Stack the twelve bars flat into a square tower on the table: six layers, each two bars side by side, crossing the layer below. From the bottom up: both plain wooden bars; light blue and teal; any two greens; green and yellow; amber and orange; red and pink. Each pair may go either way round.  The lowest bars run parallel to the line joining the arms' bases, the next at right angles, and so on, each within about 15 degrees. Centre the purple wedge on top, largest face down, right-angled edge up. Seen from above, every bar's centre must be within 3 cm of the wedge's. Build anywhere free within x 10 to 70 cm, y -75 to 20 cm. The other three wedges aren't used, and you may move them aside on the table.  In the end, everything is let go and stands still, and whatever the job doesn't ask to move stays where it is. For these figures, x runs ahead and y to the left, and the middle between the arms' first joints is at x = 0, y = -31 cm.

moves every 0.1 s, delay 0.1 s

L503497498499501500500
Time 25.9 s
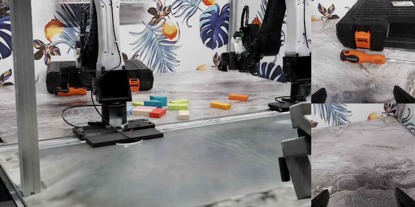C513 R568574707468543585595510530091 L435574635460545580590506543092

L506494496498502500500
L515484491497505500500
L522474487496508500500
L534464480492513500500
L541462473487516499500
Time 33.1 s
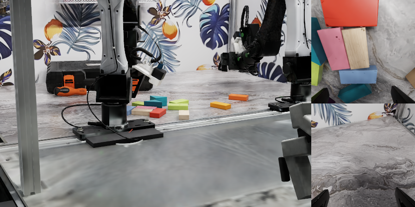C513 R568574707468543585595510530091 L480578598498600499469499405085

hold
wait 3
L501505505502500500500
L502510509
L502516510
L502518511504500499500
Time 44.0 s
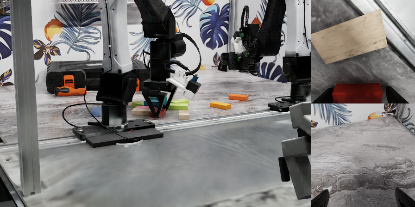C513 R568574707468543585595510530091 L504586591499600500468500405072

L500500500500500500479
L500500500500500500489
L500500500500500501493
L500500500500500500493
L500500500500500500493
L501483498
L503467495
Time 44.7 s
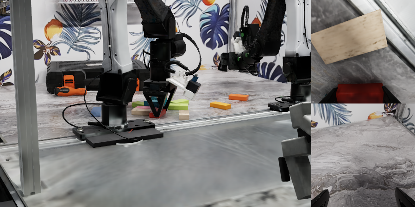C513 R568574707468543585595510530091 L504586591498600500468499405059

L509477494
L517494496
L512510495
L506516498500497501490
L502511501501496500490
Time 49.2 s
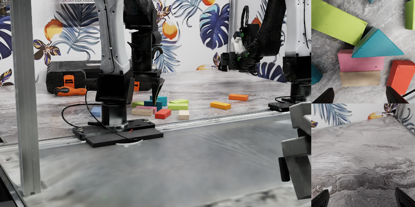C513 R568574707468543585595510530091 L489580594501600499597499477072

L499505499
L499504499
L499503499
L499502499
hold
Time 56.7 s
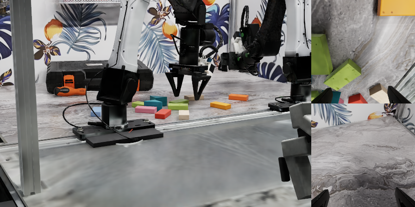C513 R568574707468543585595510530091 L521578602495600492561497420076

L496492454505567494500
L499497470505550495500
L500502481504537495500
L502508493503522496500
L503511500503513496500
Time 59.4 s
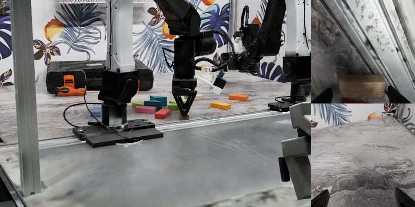C513 R568574707468543585595510530091 L521584588499600501497501400076

L498508497
L497508496
L497508496498500502500
L497507496
L498504498
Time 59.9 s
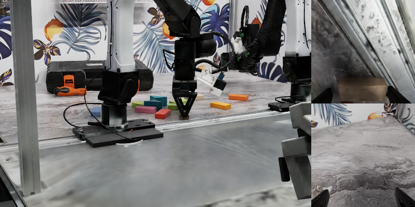C513 R568574707468543585595510530091 L520585587498600500497500400076

hold
hold
hold
L500500500499500500474
L500500500499500500474
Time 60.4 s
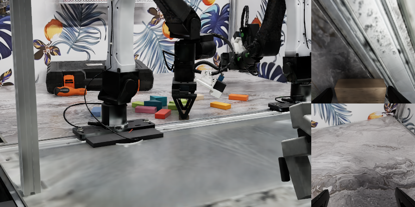C513 R568574707468543585595510530091 L520586587498600500497500400064

L500500500500500500486
L500499500500500500493
L500499500500500500493
L500499500500500500493
L499489499
L498479498500499500490
L502476507500491500490
L508474518501483498490
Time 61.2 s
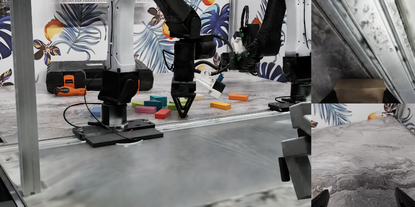C513 R568574707468543585595510530091 L520584587496600498497498400058

L514476535501465498490
L515481545500450499490
L516488554498435500490
L517491558498426499490
L517492560498420499490
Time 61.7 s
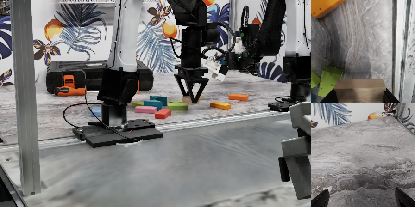C513 R568574707468543585595510530091 L526578603499600499544500410058

L517492558498417499490
L516493554498415499490
L514494551498414500490
L509498541497421500490
L506502534497428501490
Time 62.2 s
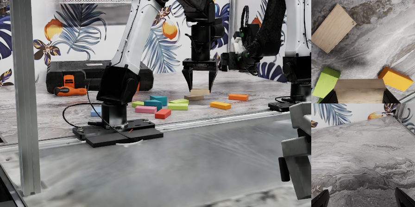C513 R568574707468543585595510530091 L535577630503600500600497496058

L500506520497444501490
L499508513497458502490
L495513506498473502490
L495517507499484501490
L494516508500491501490
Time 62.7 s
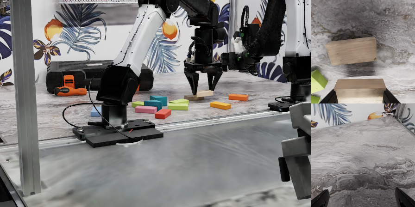C513 R568574707468543585595510530091 L536581635502600498590499543058

L493517510500494501490
L493513507500496501490
L495509505500497501490
L496504503
L497503502
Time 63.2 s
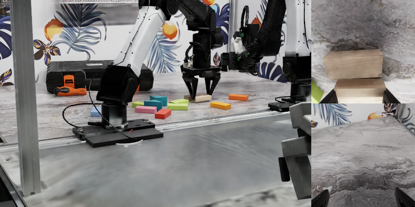C513 R568574707468543585595510530091 L535585637503600498589498546058

L496503502
L496503502
L496503501
L497503501
L497502501
L498502500
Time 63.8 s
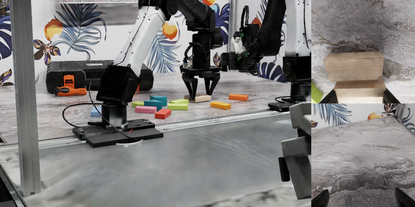C513 R568574707468543585595510530091 L535585637503600498588498548058

hold
hold
hold
hold
hold
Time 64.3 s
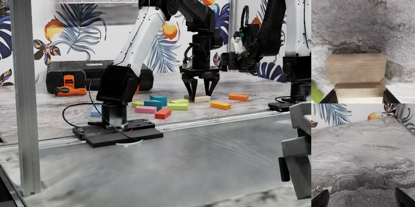C513 R568574707468543585595510530091 L534586637502600498588499548058

L501494500
L502488500500499500490
L500490501
L497493503
L498498503
L498502503
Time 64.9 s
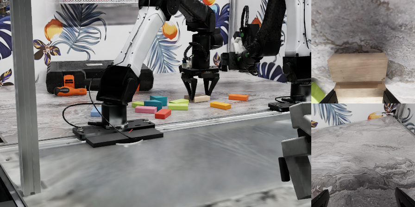C513 R568574707468543585595510530091 L533585637502600498587500549058

L500502502
hold
hold
hold
hold
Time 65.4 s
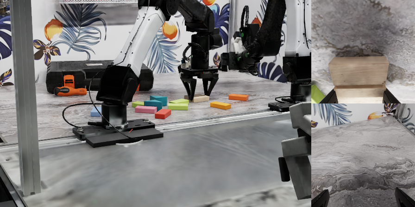C513 R568574707468543585595510530091 L533586638502600498587499549058

hold
L500500500500500500519
L500499500500500500519
L500498500500500500514
L500498500
L500480500
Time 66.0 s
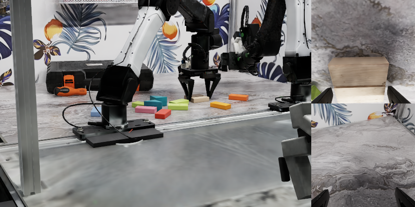C513 R568574707468543585595510530091 L533586638502600498587499549075

L500463500
L500456500
L499457499
L489470491500503501500
L481477486500504501500
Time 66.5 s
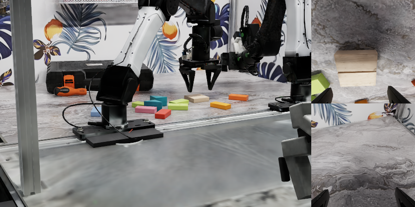C513 R568574707468543585595510530091 L533579638501600497587500549075

L466478480501508500492
L455477477503510499492
L443478474505513497488
L437480473507516496492
L430484469507518496488
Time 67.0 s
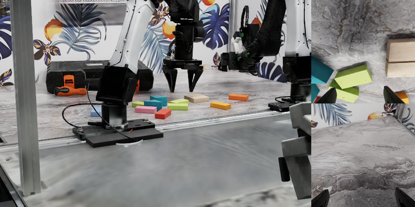C513 R568574707468543585595510530091 L513577624498600491591505541061

L427488468508520497492
L425491467508521497492
L424493467507523498500
L425494468507523498500
L426495467507524499500
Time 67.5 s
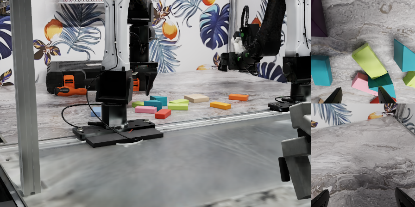C513 R568574707468543585595510530091 L483576608500600492596502529050

L437496471506524499500
L447497476506523500500
L465500486505521500500
L477503492505518500500
L489508500505513500500
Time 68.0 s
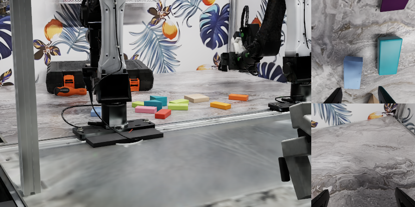C513 R568574707468543585595510530091 L458579594502600494599499511050

L496511504506509501500
L499507507505506501500
L500502508505504500500
L500498509505503500500
L500497507504502500500
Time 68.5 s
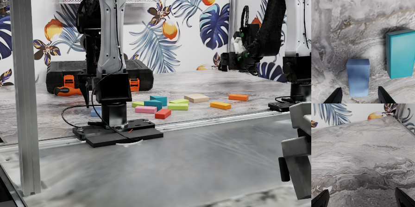C513 R568574707468543585595510530091 L457582594501600496600499505050

L501497506503502500500
L501497505503502500500
L501497504503501499500
L501497503
L501497503
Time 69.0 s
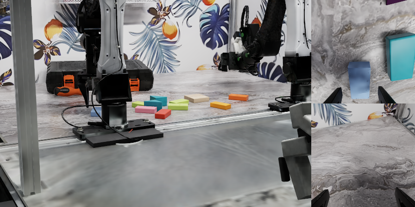C513 R568574707468543585595510530091 L457582594500600497600500503050

L501497502
L501497502
L501498502
hold
hold
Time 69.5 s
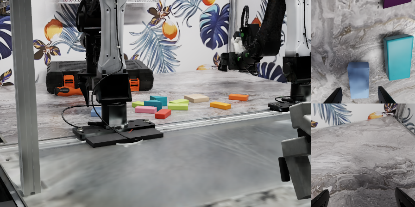C513 R568574707468543585595510530091 L457581595501600498600499503050

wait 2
L499504500
L499508499500501501500
L499513499
L499517497
L499514498
L499511498
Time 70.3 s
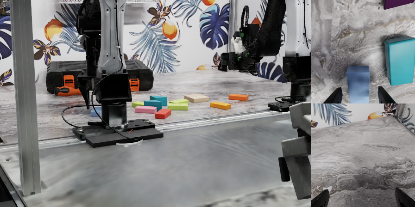C513 R568574707468543585595510530091 L457584595500600500600500503050

L499507498
L499506497
L500506495497500500500
L500506495497500499500
L500505495497500500500
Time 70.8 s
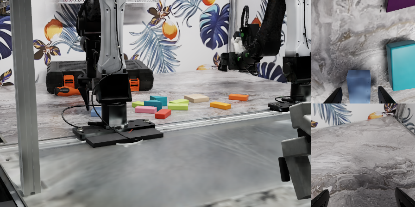C513 R568574707468543585595510530091 L457585596500600500600500503050

L500503496
L500501498
hold
hold
hold
L500500500500500500470
